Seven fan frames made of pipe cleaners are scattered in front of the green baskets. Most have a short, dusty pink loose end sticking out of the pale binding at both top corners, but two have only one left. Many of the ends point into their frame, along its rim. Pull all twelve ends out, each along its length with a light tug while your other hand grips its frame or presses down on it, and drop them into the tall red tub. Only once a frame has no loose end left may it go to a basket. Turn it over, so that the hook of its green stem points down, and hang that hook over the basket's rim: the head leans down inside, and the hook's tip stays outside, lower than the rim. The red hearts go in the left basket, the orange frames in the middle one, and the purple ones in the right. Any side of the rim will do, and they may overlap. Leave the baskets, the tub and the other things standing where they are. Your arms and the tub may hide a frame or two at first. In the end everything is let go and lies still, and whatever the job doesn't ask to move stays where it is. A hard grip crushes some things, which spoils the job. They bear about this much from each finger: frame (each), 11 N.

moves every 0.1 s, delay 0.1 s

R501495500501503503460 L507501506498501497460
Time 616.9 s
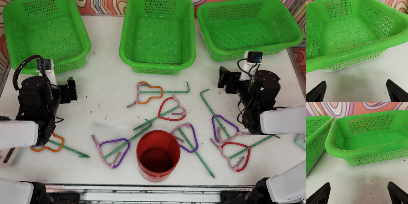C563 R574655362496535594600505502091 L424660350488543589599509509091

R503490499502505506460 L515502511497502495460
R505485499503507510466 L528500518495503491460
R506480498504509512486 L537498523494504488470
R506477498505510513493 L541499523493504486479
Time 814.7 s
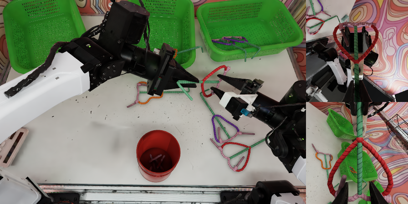C563 R543621326425514565533423555033 L527602314595529486532421552006

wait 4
R504499497
R507499495
R512498489
R515498484
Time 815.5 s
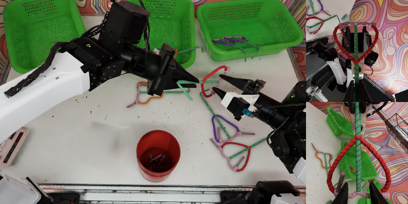C563 R544621326426514566534423555034 L527601314595529485532421552006

R515499483 L500502501
R512501483498496500500 L500502502501499500500
R509501481494497501500 L499502504501498500500
R509499479492499502500 L498503505502497500500
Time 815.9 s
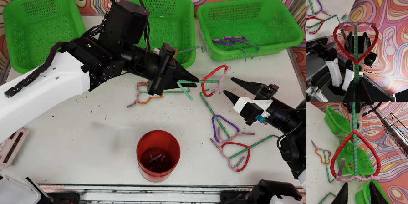C563 R551619322427514567535423553034 L527601314595529486532420551006

R500494482489503505500 L496504508503495501500
R493490488486506507500 L495506512504494501500
R487491494483509509500 L493506515504492502500
R490492500481513509500 L491506518505490502500
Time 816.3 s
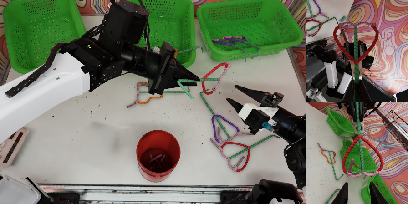C563 R550618316428516568539428558034 L527601315595528488530419550006

R494496507485513507500 L492505515505492502500
R497496512490511505500 L493504511504493502500
R499497514495509504500 L494500507504495501500
R498495513498507503500 L494500506503496501500
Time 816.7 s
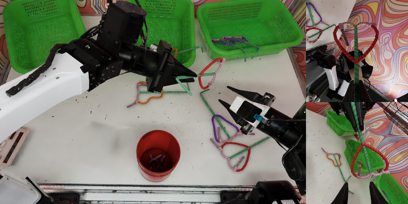C563 R546619316432523570546440565034 L526603319595530494529418549006

R497490512501505502500 L494500505503496500500
R496489511502504502500 L494500504502497500500
R496489512502503502500 L494500504502497501500
R497488510503503503500 L494498504502497501500
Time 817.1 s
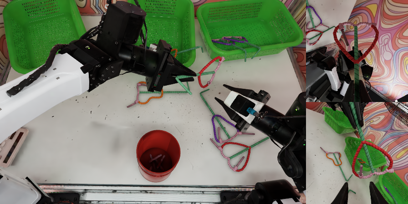C563 R545621318434525571549443566034 L526603320595530495528417549006

R499486508504502503500 L494498503502497501500
R499484505505502502500 L495498502502497500500
R499486504504501502500 L496498500
R499487504504501502500 L498500500
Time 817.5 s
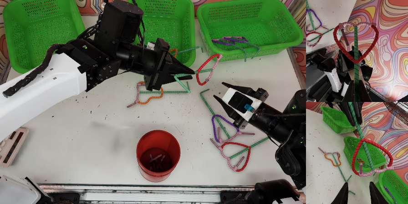C563 R544621320435525572550443565034 L525603320595530498527417548006

R500487503504501502500
R500488503503501502500
R500490502
R499492501
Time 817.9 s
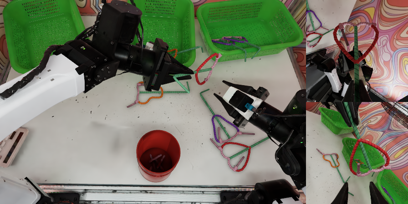C563 R544620321435523573551442564034 L525603320595530499527416547006

R499495501
hold
hold
hold
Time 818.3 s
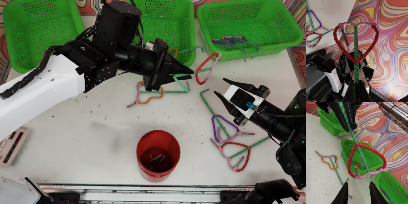C563 R544618321435521573552442563034 L525603321595530499527416547006

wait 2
R496503504500499499500
R491505509499498499500
R488506512499497499500
R488504513
R493499509
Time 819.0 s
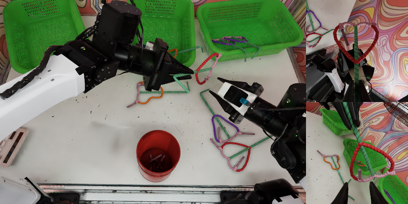C563 R541621323434525570549444566034 L525603321595530499527416547006

R494496508503500500500
R495494507504500501500
R494496507
R495498507
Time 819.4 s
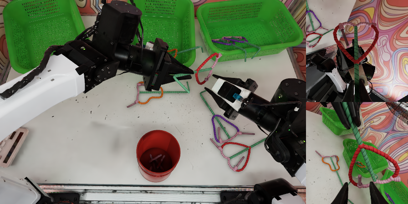C563 R539622326433525570549443566034 L525603321595530499527416547006

R495498506
R496498505
R496498505
R496498505
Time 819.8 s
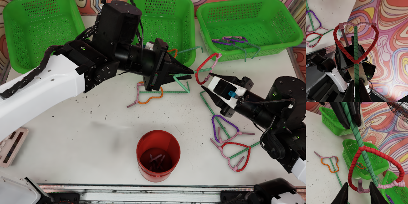C563 R537622328433525570548443566034 L525603321595530499527416547006

R497498504
R498497502
R500497501
R500497501
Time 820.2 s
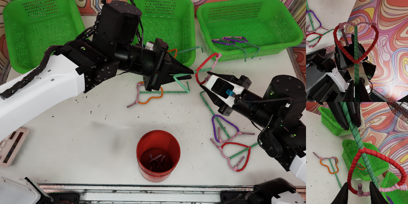C563 R537623329433524570549443566034 L525603321595530499527416547006

R500498500
hold
hold
hold
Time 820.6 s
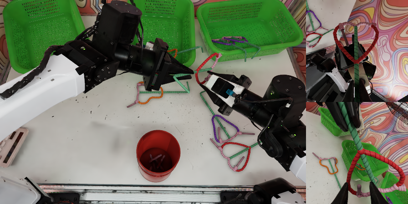C563 R536622329433524570549443566034 L525603321595530499527416547006

hold
R500500500500500500472
R500500500500500500472
R500500500500500500487
hold
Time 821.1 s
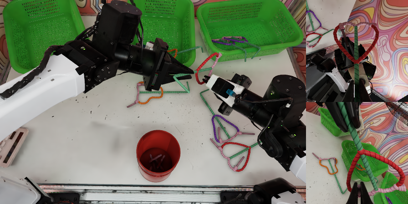C563 R536622329433523570549443566005 L525603321595530499527416547007

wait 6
R499496498
R498491495
R498484493501500499500
R498477492503500499500
R498470491505499499500 L500502501
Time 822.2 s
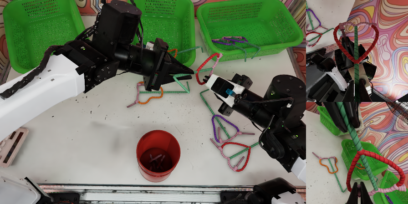C563 R537621328435525571549443566005 L525602320596529498526416547007

R497464489507497499500 L499503502
R495457488509496499500 L499504502499498503500
R493451487511494500500 L499506503499498503500
R491454489513493501500 L499506502498498503500
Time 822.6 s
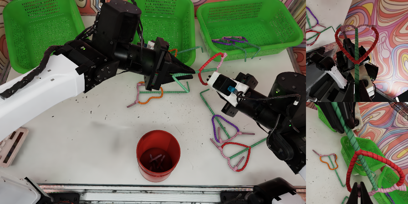C563 R539619327439531573550443566005 L525601320596527497526415546007

R489457490514492503500 L498508502498498504500
R488461491514491504500 L498510502497497504500
R488461492514491504500 L498510502497497504500
R488461492514491505500 L498510502497497504500
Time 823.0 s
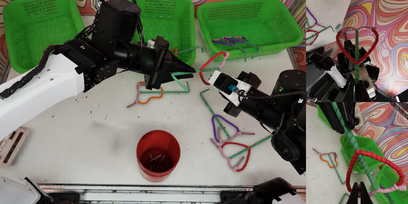C563 R539617326440533573549443566005 L525600320596526496525414545007

R487461492514491505500 L498510502497497504500
R488463492513492505500 L498511502497497504500
R488467493512492505500 L499513502497497505500
R490474495510493504500 L500516503496497505500
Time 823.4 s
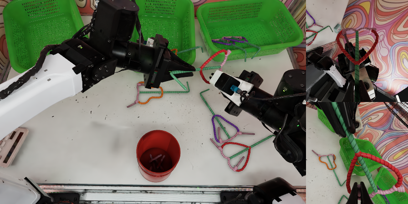C563 R537611325437526573547439563005 L525599320596526498525414545007

L501511500497499503500
R506536510489505495500 L501499498
R507547512484507494500 L501491497502502498500
R508542509486506494500 L501490498503502497500
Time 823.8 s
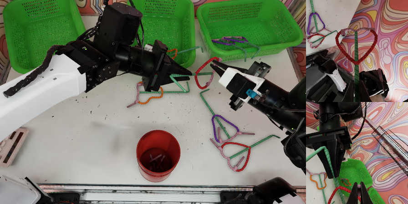C563 R533597322428509569546431557005 L524605321595532500528418550007

R508530505489506496500 L501490498502502498500
R507517502493504497500 L501490498503502498500
R504507500496503499500 L501490498502501498500
R502503500 L501490498502501498500
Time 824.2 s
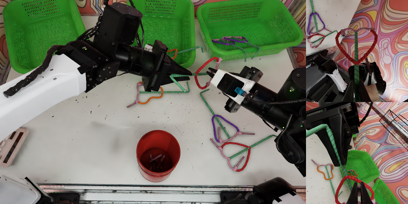C563 R535607324432520571545436562005 L524605321595532500528418550007

L500490499502501498500
L500491499502501498500
R499498499 L500493499
R499498499 L500496498
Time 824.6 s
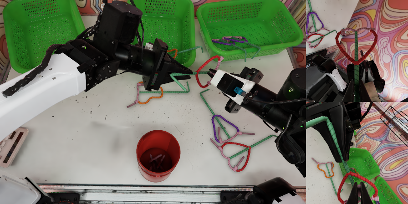C563 R535608324433522571546436562005 L525604321595531499528417549007

R499498499 L500497499
L500497499
L499497500
L499498500
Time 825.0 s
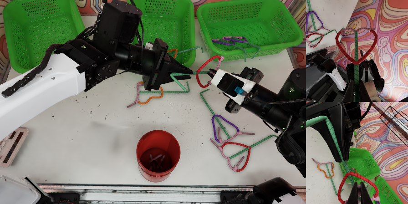C563 R535607324433521571546437562005 L524603321595531499528417549007

hold
hold
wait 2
R502495496 L497503508502498502500
R504492491 L494506516504495503500
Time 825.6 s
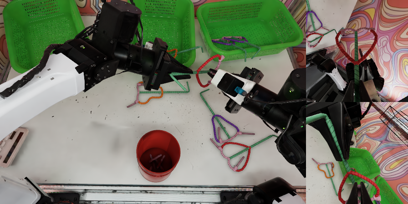C563 R535607324433521571546437562005 L524603321595531499527417548007

R504490487499499500500 L488510528507492507500
R502490486 L481515540508488510500
R501490488497499499500 L479519545508487512500
R498492489496499499500 L476526546507486515500
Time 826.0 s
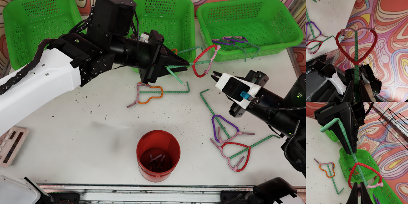C563 R537605321433521571546437562005 L521600327595532507526413541007

R496494489495499500500 L475533545505486517500
R494496489495498500500 L473533543504486518500
R493497491495499500500 L469531542504487518500
R491496493495499499500 L466529541504487519500
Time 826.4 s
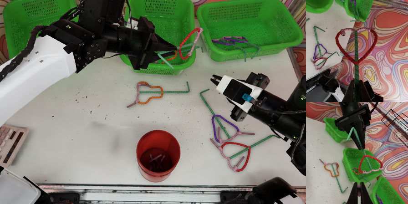C563 R535604317432524569545439566005 L515603339589540522531412535007

R490495494495499499500 L465529540503487519500
R490496494495499499500 L462529538503488520500
R489498495494499499500 L460530536502488520500
R488501495493499499500 L458530534501489520500
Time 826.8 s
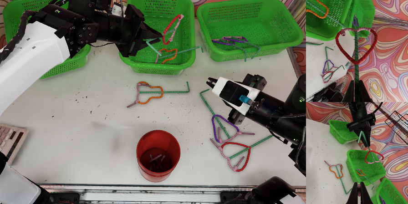C563 R532603314430526566543442569005 L506604350581548535538413531007

R487501494493499498500 L456529532501489521500
R487500492493499498500 L454529530500489522500
R487499492494499498500 L454529528500490522500
R487500491494500498500 L452529525499490523500
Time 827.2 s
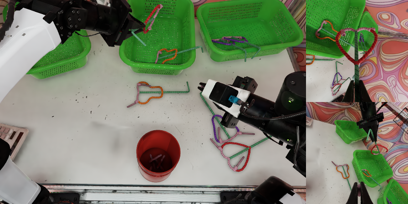C563 R527604312428532562540446574005 L495605359569556546548417529007

R487500491494500497500 L450529524498491523500
R487500490494499497500 L451529521498491523500
R488500490494499496500 L449528519497492523500
R487501488494499496500 L447528516496492524500
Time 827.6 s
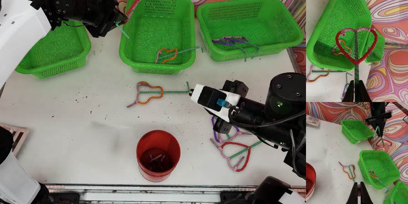C563 R522605308428538558536450579005 L483606367555564554559424529007

R487501487494499496500 L449526515496493523500
R487502486494499496500 L447527512495493524500
R488502486495499495500 L446527510494494525500
R489502487495499495500 L448527508493494524500
